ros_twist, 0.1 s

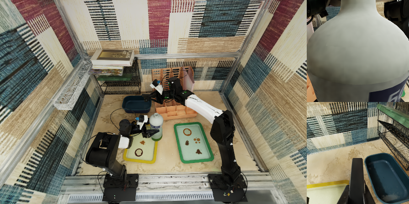R 424 137 278, 17 93 -31, 97 -21 -9, 17. L 255 98 200, 15 -99 5, -99 -15 1, 66. Camera -160 91 882, 66 3 -75, 1 -100 -3

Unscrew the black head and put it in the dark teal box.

right_twist: {linear: {x: 0.069, y: 0.029, z: -0.099}, angular: {x: -0.03, y: 0.07, z: -0.37}}
right_gripper: {position: 0.000}
left_twist: {linear: {x: 0.000, y: 0.000, z: 0.000}, angular: {x: 0.01, y: 0.04, z: 0.00}}
left_gripper: {position: 0.026}
